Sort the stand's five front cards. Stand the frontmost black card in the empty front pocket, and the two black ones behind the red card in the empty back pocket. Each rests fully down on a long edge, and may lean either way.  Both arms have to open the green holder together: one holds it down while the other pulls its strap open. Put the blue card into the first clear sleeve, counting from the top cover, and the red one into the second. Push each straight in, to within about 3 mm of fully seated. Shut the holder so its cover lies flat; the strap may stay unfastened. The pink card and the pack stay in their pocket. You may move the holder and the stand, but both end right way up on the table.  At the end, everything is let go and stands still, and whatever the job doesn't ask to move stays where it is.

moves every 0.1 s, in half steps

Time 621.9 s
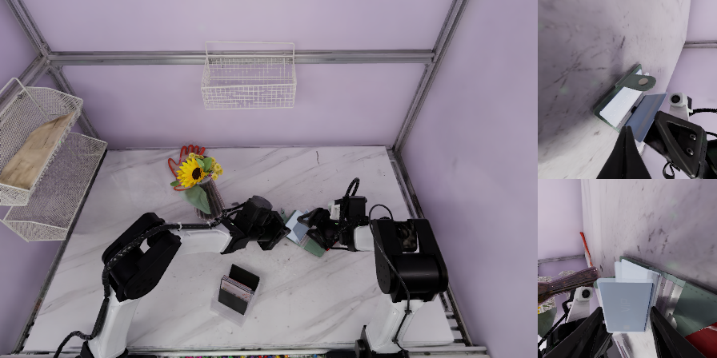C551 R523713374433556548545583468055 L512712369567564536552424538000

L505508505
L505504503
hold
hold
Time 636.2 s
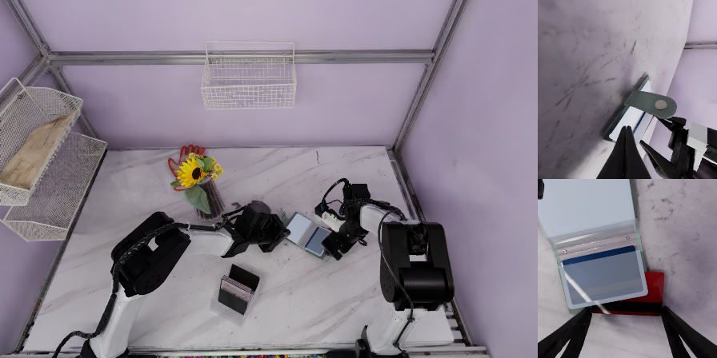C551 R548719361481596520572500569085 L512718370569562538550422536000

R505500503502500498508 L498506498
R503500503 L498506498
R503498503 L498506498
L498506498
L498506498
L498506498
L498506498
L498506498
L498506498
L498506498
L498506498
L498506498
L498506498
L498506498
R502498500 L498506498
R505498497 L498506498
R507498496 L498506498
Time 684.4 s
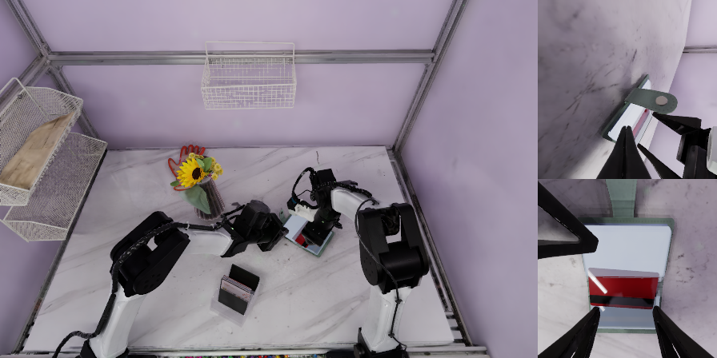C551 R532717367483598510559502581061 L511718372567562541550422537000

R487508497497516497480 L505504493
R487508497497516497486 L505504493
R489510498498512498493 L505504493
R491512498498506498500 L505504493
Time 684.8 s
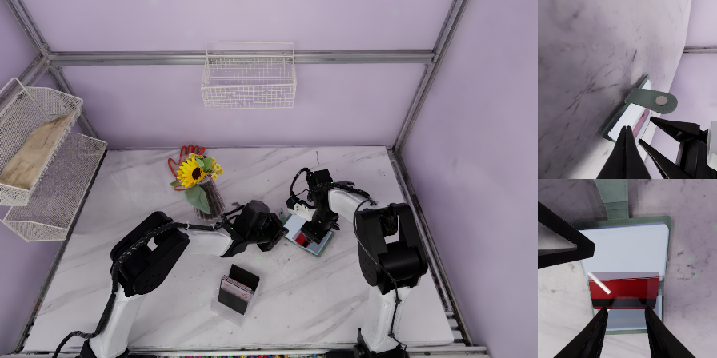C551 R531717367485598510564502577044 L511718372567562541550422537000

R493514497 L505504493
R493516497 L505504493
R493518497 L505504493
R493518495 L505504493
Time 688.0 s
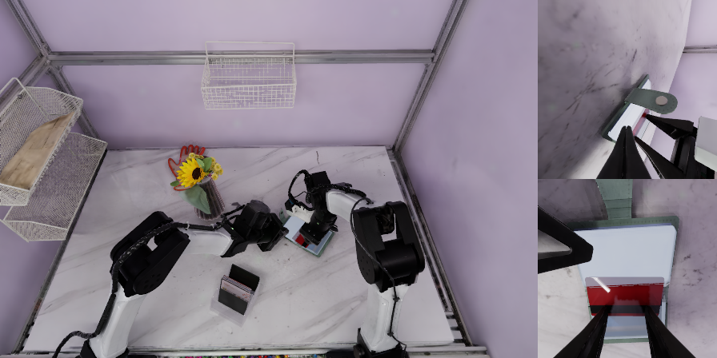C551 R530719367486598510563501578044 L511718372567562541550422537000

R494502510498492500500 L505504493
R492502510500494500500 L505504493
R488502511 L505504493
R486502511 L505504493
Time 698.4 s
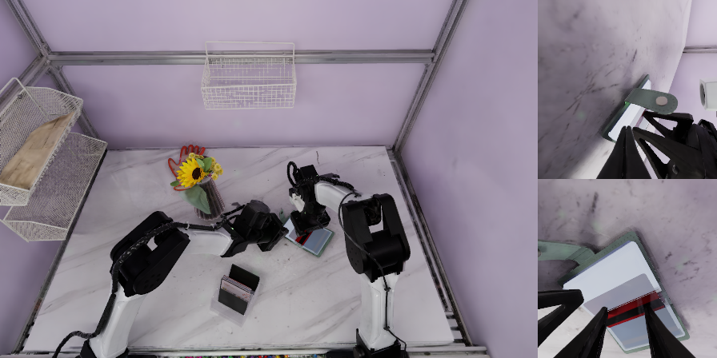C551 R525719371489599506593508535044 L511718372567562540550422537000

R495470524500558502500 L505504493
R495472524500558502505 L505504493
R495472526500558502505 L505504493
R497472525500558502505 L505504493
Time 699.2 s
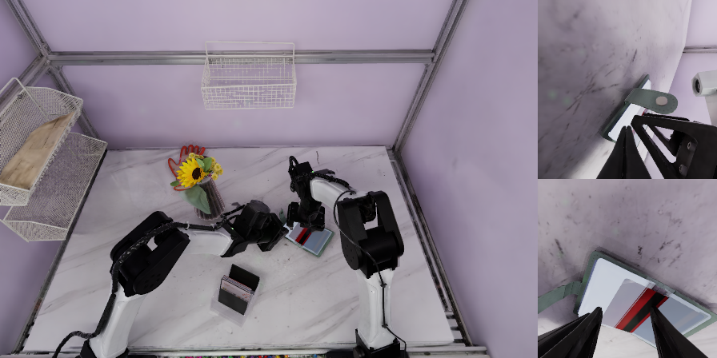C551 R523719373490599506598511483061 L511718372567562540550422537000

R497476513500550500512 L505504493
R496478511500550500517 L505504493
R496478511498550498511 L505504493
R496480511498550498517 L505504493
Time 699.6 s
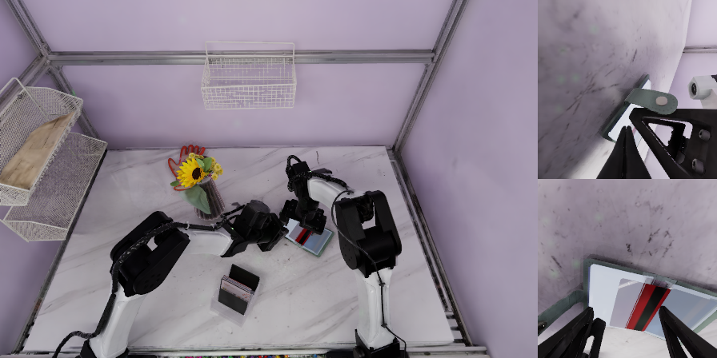C551 R522719373491599505591510460082 L511718372567562540550422537000

R498482511498548498511 L505504493
R499482506498540498510 L505504493
R503482503498532498505 L505504493
R505482503500522498500 L505504493
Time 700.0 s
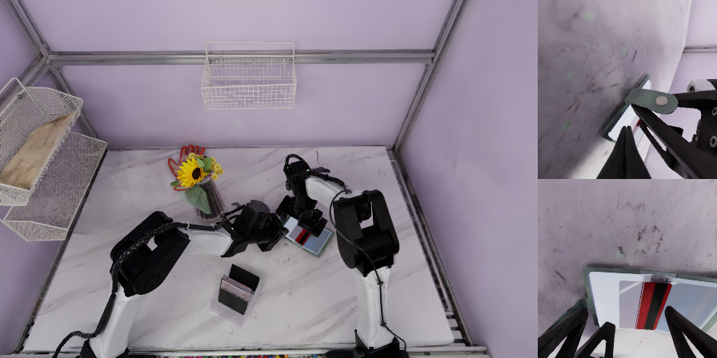C551 R520719374491599506583511445095 L511718372567562540550422537000

R506482501499514496500 L505504493
R504482501499508496500 L505504493
R504482501 L505504493
R507482503 L505504493
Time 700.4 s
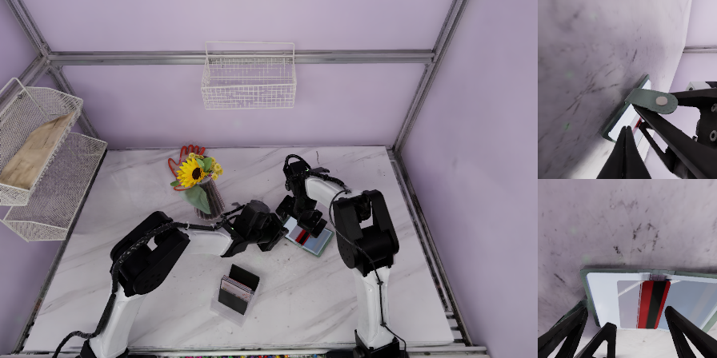C551 R520719374492600505580510441095 L511718372567562540550422537000

R507482503 L505504493
R505482505 L505504493
R503484512 L505504493
R503488512506500499500 L505504493
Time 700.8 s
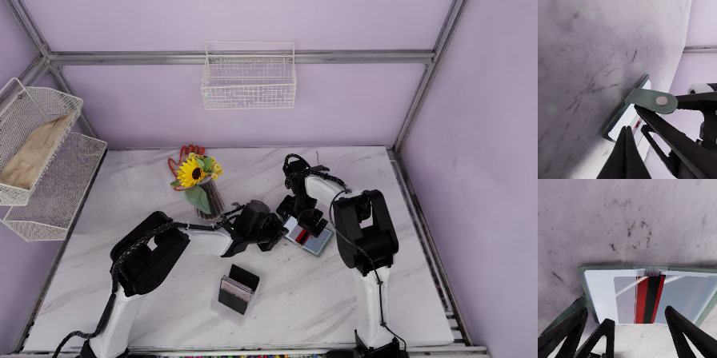C551 R521718373493600504580508440095 L511718372567562540550422537000

R502492510 L505504493
R501494506 L505504493
R499494506 L505504493
R499494506 L505504493
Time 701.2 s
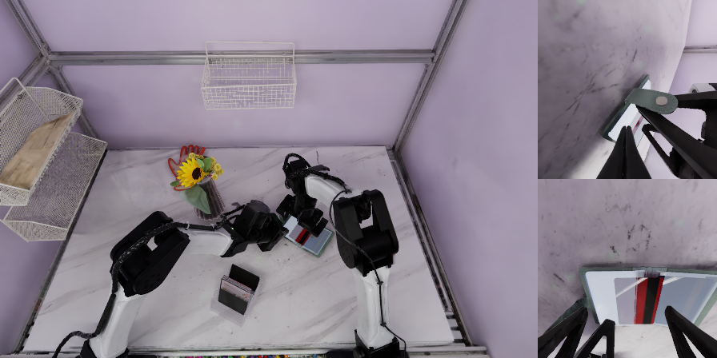C551 R521718374494600505580508440095 L511718372567562540550422537000

R499494504 L505504493
R499494504 L505504493
R499494504 L505504493
R499494504 L505504493
R499494504 L505504493
R499496504 L505504493
R498496502 L505504493
R500494502 L505504493
R500496500 L505504493
R500496500 L505504493
R500496500 L505504493
R500496500 L505504493
L505504493
L505504493
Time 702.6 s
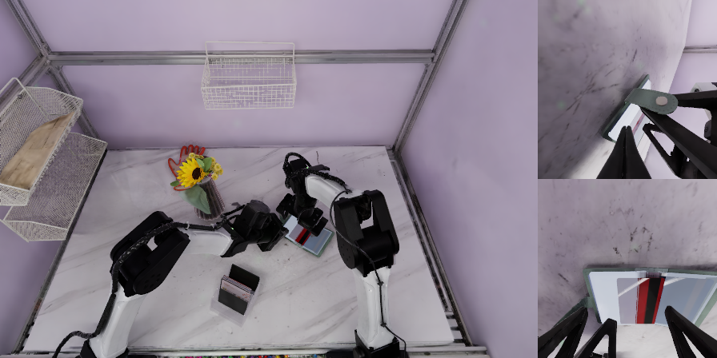C551 R521717374493600506580509441095 L511718372567562540550422537000

L505504493
L505504493
L505504493
R498502500 L505504493
R496506501498500498500 L505504493
R494508501495500497492 L505504493
R493510504495500495492 L505504493
R492516500492500493490 L505504493
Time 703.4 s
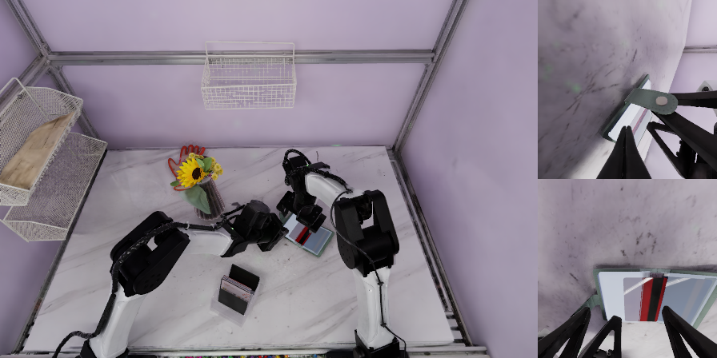C551 R520715377493599508580510441086 L511718372567562540550422537000

R494528491488500490494 L505504493
R497538486486500491500 L505504493
R501542484486500493500 L505504493
R502540483486502493500 L505504493
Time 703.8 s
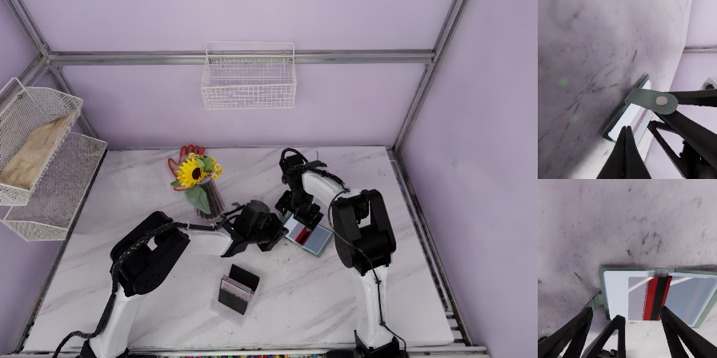C551 R519715377494600507581509441082 L511718372567562540550422537000

R503536485489502494500 L505504493
R503538485489502494500 L505504493
R503538485489500494500 L505504493
R503538485489500494500 L505504493
R503538485489500494500 L505504493
R503538485489500494500 L505504493
R503534487489500494500 L505504493
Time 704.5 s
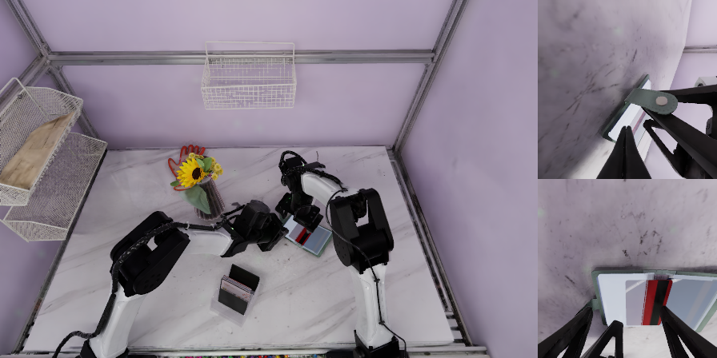C551 R520718376496600504581506441082 L511718372567562540550422537000

R502520489493500497500 L505504493
R501506494 L505504493
L505504493
L505504493
L505504493
L505504493
L505504493
L505504493
L505504493
L505504493
R500502498 L505504493
L505504493
L505504493
L505504493
R498502498 L505504493
R498502500500500500495 L505504493
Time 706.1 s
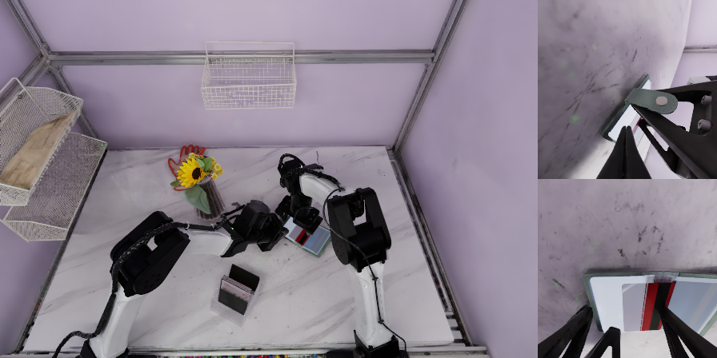C551 R520720375497600503581504441081 L511718372567562540550422537000

R496502501498500500495 L505504493
R495502503500500500495 L505504493
R491500506500500500495 L505504493
R490500508500500502495 L505504493
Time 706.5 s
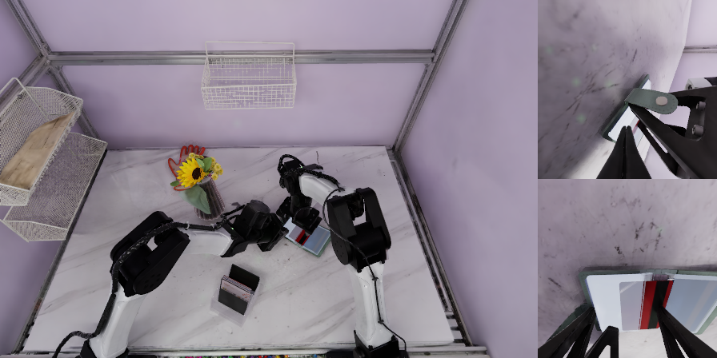C551 R520720374497600502580503441074 L511718372567562540550422537000

R488500513502500502495 L505504493
R489500515502500502495 L505504493
R489500515502500502495 L505504493
R491500514502500502495 L505504493
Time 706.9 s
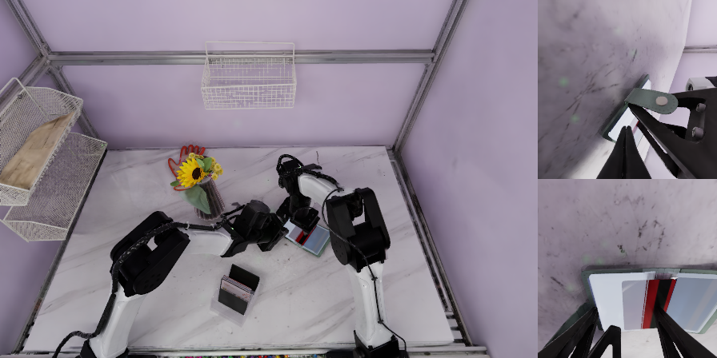C551 R519720375497600502580503440067 L511718372567562540550422537000

R492500512500500502495 L505504493
R492500512500500502495 L505504493
R494502511500500500495 L505504493
R496502511502500500495 L505504493
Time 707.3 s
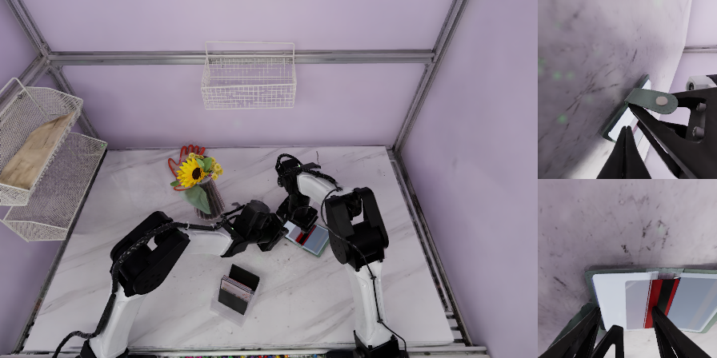C551 R518719375497600501580503440061 L511718372567562540550422537000

R498502509502500502495 L505504493
R498502509 L505504493
R499502506 L505504493
R499502506 L505504493
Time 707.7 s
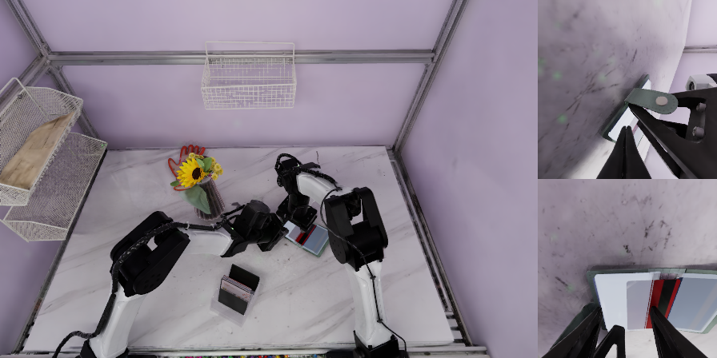C551 R518719375497600501580503441057 L511718372567562540550422537000

R499502506 L505504493
R501502504 L505504493
L505504493
L505504493
L505504493
L505504493
L505504493
L505504493
L505504493
L505504493
L505504493
L505504493
L505504493
L505504493
L505504493
R498500502500500500504 L505504493
L505504493
R500498500500500500507 L505504493
R502498500500500498505 L505504493
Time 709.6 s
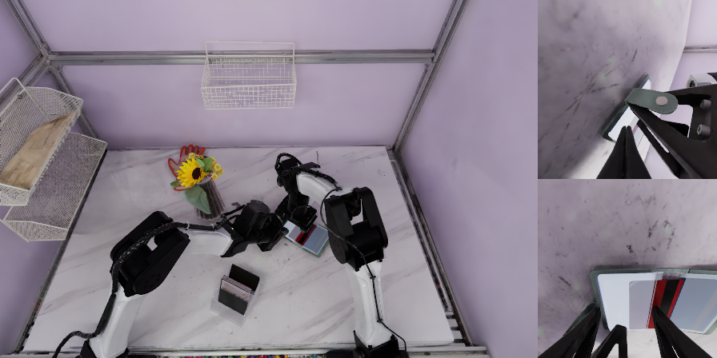C551 R517719376496600502580505441064 L511718372567562540550422537000

R504494499 L505504493
R505490497 L505504493
R505486497 L505504493
R507482496 L505504493
R511480496501486496500 L505504493
R515478495503472495500 L505504493
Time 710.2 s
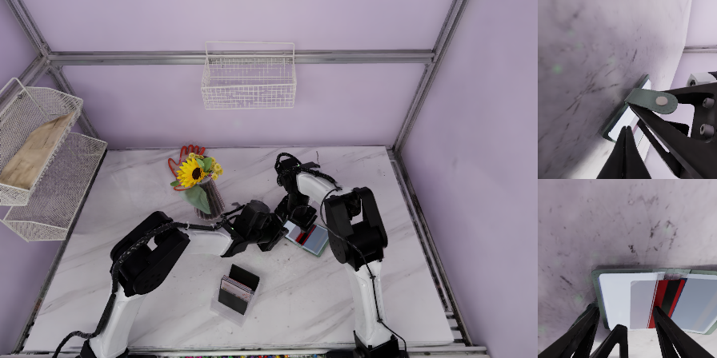C551 R517719376495600502581505442065 L511718372567562540550422537000

R517478492505456497500 L505504493
R523478491507448496500 L505504493
R527478492509442496500 L505504493
R531478493511442496500 L505504493
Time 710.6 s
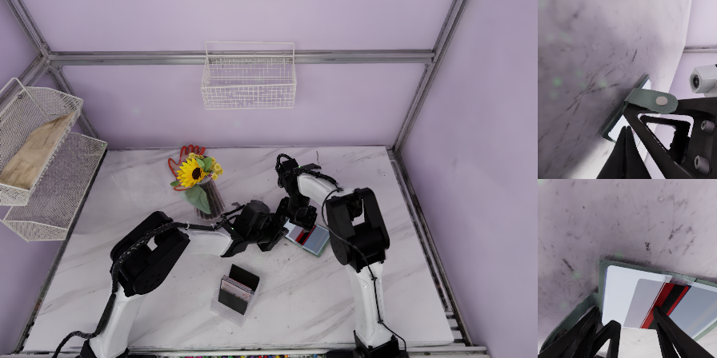C551 R517719375494600502593507463065 L511718372567562540550422537000

R536478496511442496500 L505504493
R540478497513442495500 L505504493
R542478497511442494500 L505504493
R537478492511442494500 L505504493
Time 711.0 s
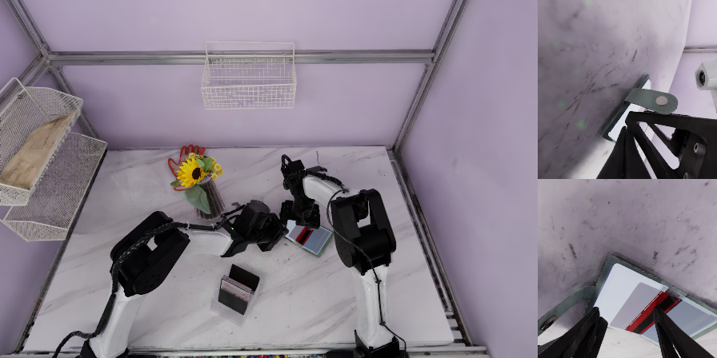C551 R520719375492600505599509489065 L511718372567562540550422537000

R533478491511440494505 L505504493
R530480485511440494505 L505504493
R525480484509440496508 L505504493
R522482481507440496505 L505504493
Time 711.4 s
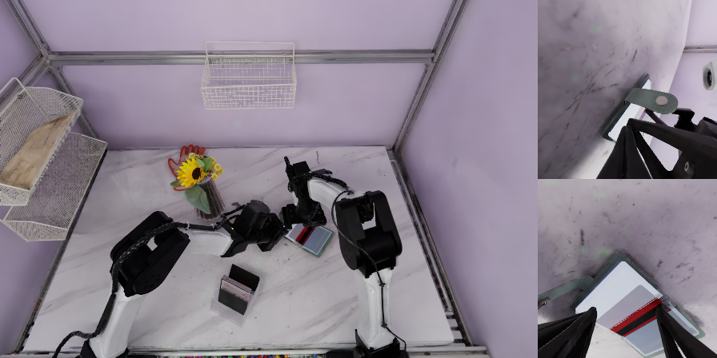C551 R522719375491599508598507517073 L511718372567562540550422537000

R520482479507440496508 L505504493
R518484478507440496506 L505504493
R517484476505440497508 L505504493
R518486471503440497505 L505504493
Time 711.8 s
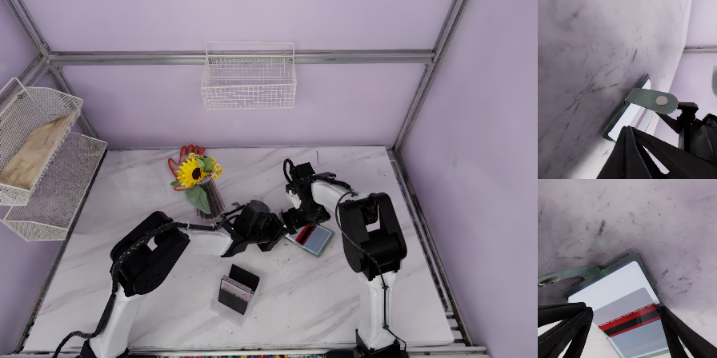C551 R523719375488599512590505543082 L511718372567562540550422537000

R519486467503440495508 L505504493
R518488461501440496506 L505504493
R519490457499438494508 L505504493
R518492453496438493505 L505504493
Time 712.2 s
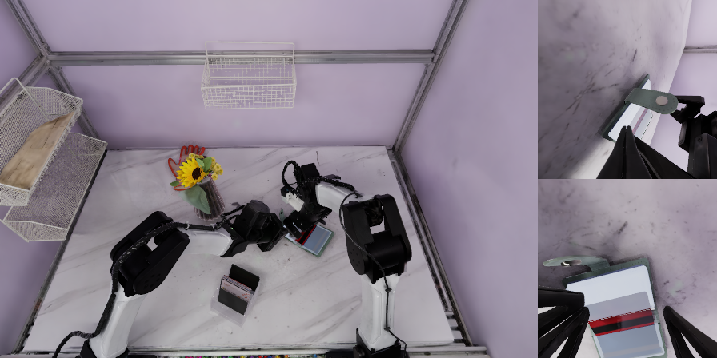C551 R524719376484598515575502566092 L511718372567562540550422537000

R518492453494448493500 L505504493
R518494451492458493500 L505504493
R520494453490472492500 L505504493
R521494455490482492500 L505504493
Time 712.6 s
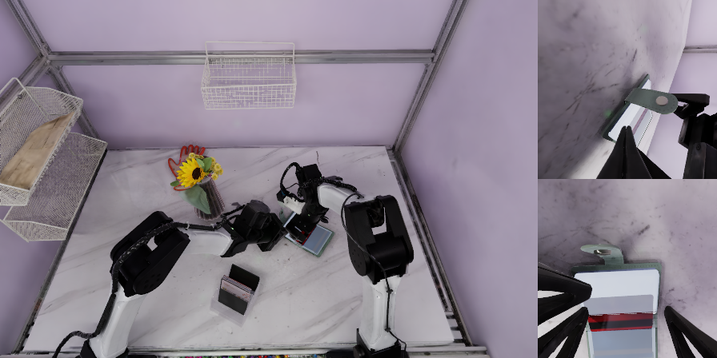C551 R523719375481597515562500579093 L511718372567562540550422537000

R521494457488490492500 L505504493
R523494456488494492500 L505504493
R523494456488496492500 L505504493
R523494456488496492500 L505504493
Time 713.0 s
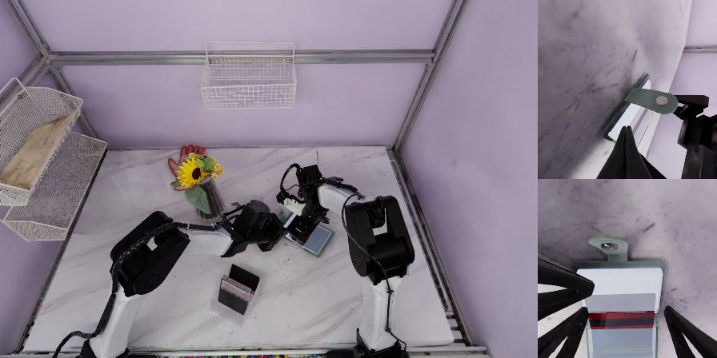C551 R524719374482597513560500580093 L511718372567562540550422537000

R521492463488498492500 L505504493
R511490477493500495500 L505504493
R502486491 L505504493
R497482505 L505504493
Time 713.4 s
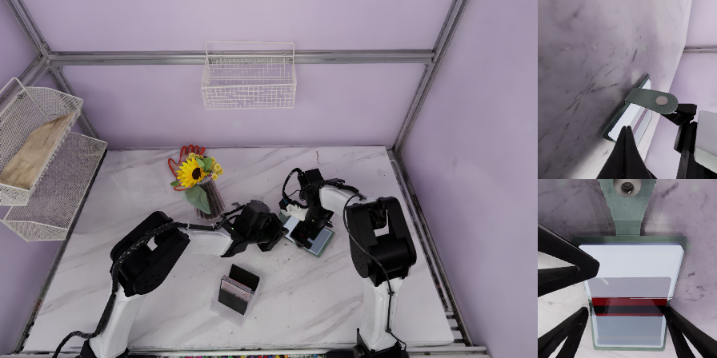C551 R527720369486599507559502581093 L511718372567562540550422537000

R493484508 L505504493
R494488510 L505504493
R494494510 L505504493
R494498510 L505504493
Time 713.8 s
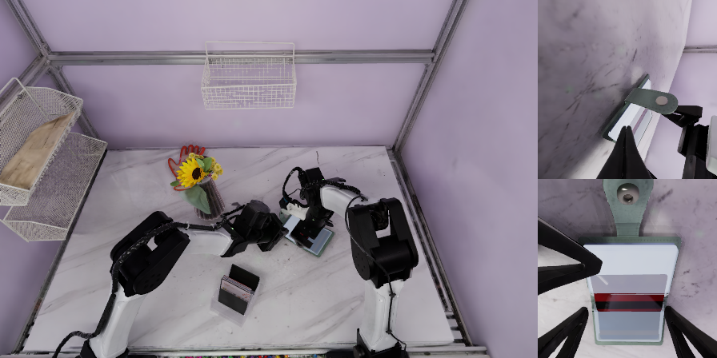C551 R527718369486599508559502581093 L511718372567562540550422537000

R493498508 L505504493
R493498508 L505504493
R495498505 L505504493
R495498505 L505504493
R495498505 L505504493
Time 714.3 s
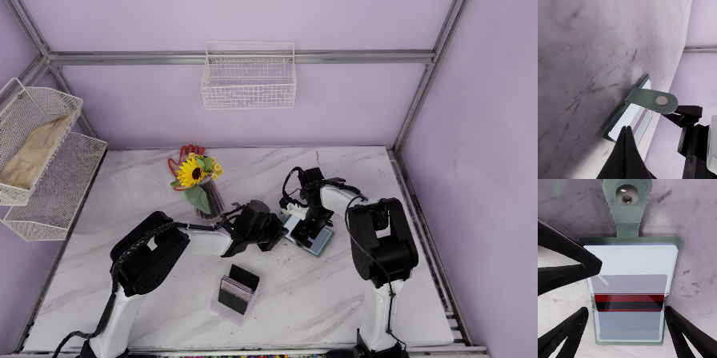C551 R527718369486599508559502581093 L511718372567562540550422537000

R497498505 L505504493
R497498505 L505504493
R497498505 L505504493
R499498504 L505504493
L505504493
